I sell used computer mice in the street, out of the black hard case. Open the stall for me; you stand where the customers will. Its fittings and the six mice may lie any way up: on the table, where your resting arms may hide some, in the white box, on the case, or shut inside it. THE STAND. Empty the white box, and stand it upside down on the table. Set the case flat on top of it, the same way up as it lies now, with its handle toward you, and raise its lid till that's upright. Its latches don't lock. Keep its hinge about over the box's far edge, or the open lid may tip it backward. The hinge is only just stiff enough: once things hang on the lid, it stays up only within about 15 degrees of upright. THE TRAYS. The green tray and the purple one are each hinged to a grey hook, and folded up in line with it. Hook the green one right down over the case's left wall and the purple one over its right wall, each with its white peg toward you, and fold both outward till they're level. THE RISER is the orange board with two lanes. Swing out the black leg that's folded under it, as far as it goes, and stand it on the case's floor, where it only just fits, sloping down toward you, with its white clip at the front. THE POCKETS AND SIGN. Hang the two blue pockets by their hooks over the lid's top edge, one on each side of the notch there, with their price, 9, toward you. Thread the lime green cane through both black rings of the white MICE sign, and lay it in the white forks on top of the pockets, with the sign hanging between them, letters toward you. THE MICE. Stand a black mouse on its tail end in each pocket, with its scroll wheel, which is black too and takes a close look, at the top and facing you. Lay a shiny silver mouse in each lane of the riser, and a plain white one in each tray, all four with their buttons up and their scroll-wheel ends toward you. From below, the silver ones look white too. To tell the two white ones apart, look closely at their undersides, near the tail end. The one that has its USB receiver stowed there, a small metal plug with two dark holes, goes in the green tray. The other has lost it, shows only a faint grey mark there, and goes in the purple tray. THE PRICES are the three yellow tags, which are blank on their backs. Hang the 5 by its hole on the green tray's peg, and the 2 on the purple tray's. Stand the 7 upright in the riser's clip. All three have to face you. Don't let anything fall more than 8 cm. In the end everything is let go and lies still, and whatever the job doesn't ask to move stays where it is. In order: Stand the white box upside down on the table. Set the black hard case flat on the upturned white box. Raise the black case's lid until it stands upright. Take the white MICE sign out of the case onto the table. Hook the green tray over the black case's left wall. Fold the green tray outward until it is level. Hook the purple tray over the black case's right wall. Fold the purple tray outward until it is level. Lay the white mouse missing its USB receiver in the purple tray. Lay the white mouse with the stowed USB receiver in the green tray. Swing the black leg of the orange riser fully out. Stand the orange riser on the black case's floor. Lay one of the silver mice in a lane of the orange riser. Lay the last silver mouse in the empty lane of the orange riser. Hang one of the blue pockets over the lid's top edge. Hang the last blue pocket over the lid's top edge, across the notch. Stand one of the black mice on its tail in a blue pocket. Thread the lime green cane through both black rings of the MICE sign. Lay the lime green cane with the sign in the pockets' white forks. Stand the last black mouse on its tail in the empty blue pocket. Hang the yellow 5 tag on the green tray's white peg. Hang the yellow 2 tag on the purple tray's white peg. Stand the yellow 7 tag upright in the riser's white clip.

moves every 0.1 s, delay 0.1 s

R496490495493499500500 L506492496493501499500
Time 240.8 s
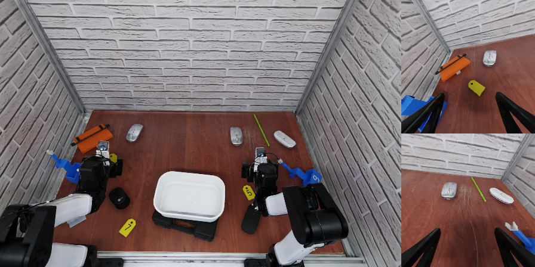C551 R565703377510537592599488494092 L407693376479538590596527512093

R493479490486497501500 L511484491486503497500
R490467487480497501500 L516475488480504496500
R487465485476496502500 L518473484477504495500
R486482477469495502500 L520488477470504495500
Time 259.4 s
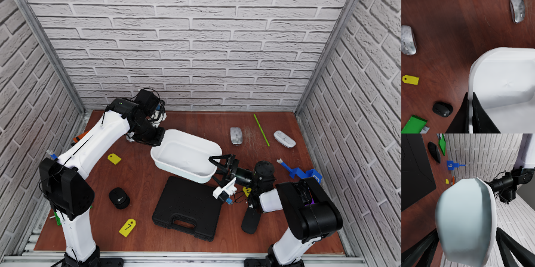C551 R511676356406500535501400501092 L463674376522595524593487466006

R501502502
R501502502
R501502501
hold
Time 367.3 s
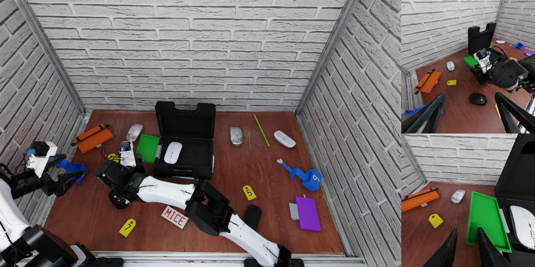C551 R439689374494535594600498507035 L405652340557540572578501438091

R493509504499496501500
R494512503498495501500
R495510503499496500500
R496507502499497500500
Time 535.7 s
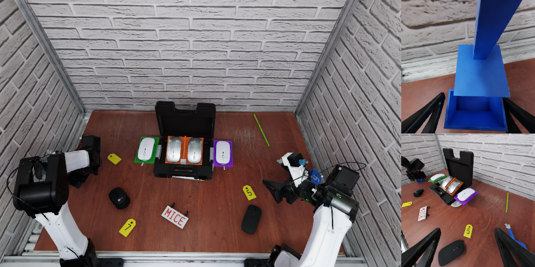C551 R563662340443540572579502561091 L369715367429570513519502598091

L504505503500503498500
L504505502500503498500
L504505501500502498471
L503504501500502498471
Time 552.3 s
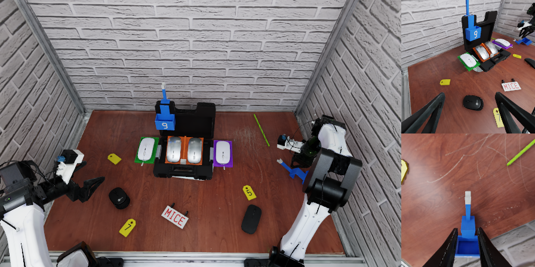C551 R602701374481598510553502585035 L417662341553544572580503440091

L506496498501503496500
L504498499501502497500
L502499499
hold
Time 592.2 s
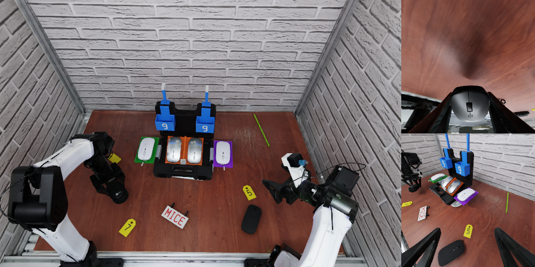C551 R563662340443540572579501561091 L423705345515598486579497561060

L518471529525504509490
L516472532525503509490
L516472533526503509490
L517469535527503509490
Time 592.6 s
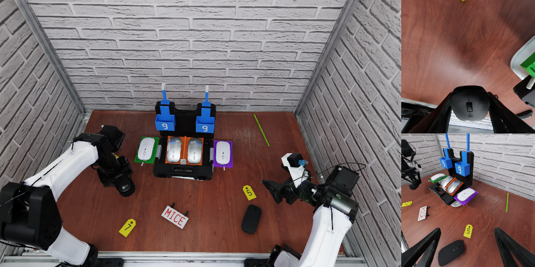C551 R563662340443540572579501561091 L431695350508599507586490551060

L517467537528503509490
L518465538529503509490
L518464539530502508490
L518462539531502508490
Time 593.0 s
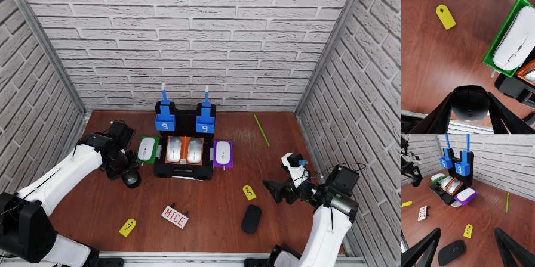C551 R563662340443540572579501561091 L437687355501596527591487540060

L518460540531502507490
L519457541532502507490
L520455542533503507490
L521453542533504507490
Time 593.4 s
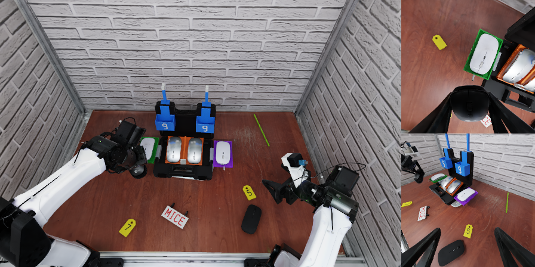C551 R563662340443540572579501561091 L444679362497588548594487530060

L521451541534504506490
L521449541534504506490
L522446540535504506490
L522446539535505506490
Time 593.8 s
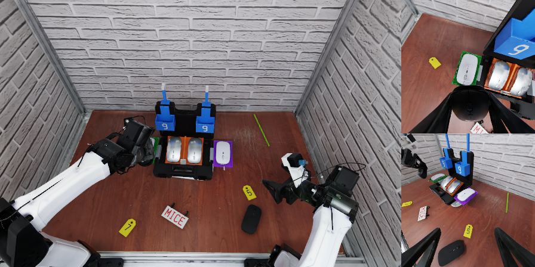C551 R563662340443540572579501561092 L450670369496574567598489518060

L522446538535505505490
L522447536534504505490
L523449534534504505490
L524449532533505505490
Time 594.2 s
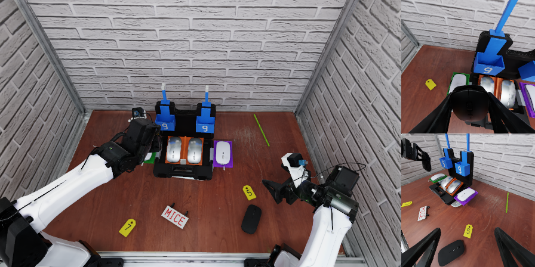C551 R563662340443540572579501561092 L457658377499554584599492506060

L524451532533505505490
L524453532532505505490
L522461533528503504490
L519468532524502503490
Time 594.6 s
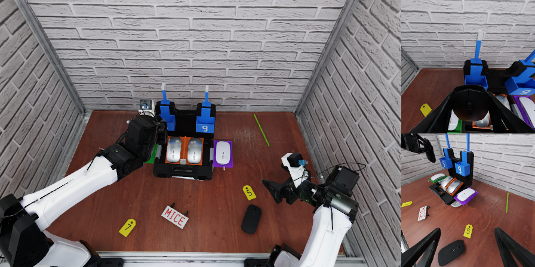C551 R563662340443540572579501561092 L464647384504531595600499496060

L513476525518501501490
L507479523514500498490
L505480521512499496490
L504481523510499495490
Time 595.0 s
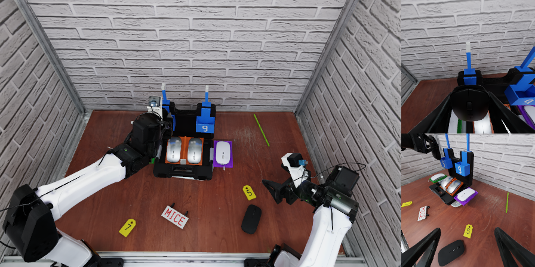C551 R563662340443540572579501561092 L468645390506522597600506493060

L503483520509499495490
L503483518509499494490
L503484516509499494490
L503484518509499494490
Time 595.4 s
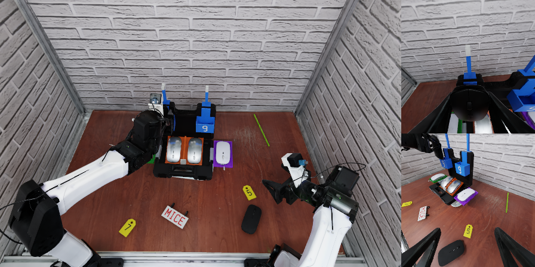C551 R563662340443540572579501561092 L468645393505521598600506493060

L503485519508499494490
L503486519508499495490
L503485516508499495490
L503486513508499495490
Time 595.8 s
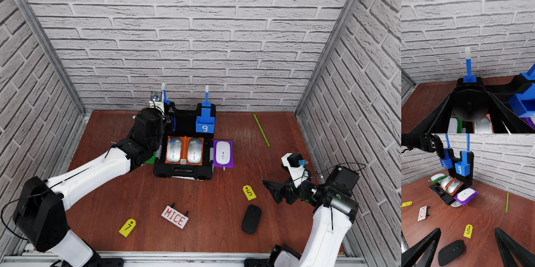C551 R563662340443540572579501561092 L468645396505521598600506493060

L502485511508499494490
L501484510508499494490
L501484510508499494490
L501484510508499494490
L502485509508499495490
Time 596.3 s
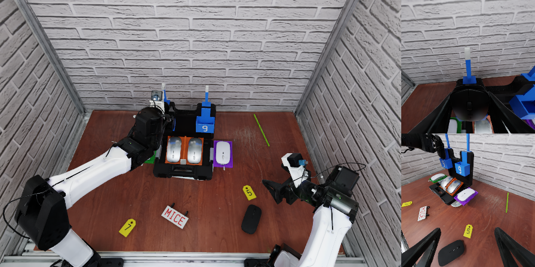C551 R563662340443540572579501561092 L468645397505520598600506493060

L502486506507499495490
L501487503506500496490
L500489501504500497490
L500492501503500498490
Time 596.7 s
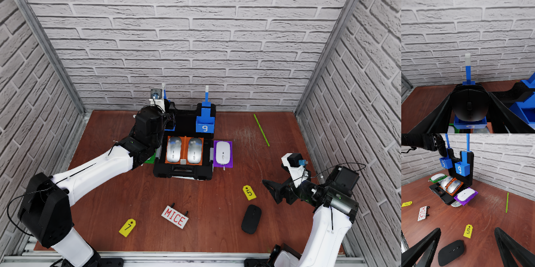C551 R563662340443540572579501561092 L469643399506515599600503494060

L500496500
hold
hold
L499502499
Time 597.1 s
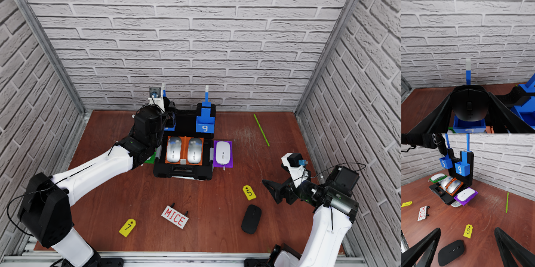C551 R563662340443540572579501561092 L469641400506513599600501494060

L500502499
L499502499
L499502499
L500502499
L500502499
L500502499
L500502499
L499504498496499501490
L498505497494498500490
L498504498495498500490
L498499498497499499490
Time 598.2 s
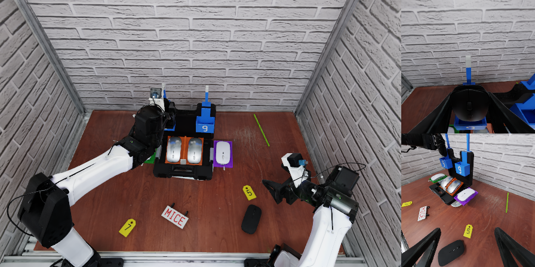C551 R563662340443540572579501561092 L469643399505516599600503494060

L499498498
L499496499
L499500503499499497490
L500505507498499497490
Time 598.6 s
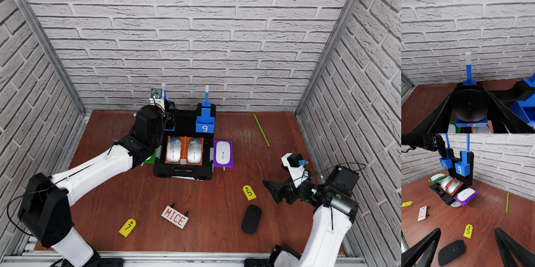C551 R563662340443540572579501561092 L469644399505519598600504494060

L500512508498499498490
L501520508496499499490
L503527506495500499490
L503528505495500499490
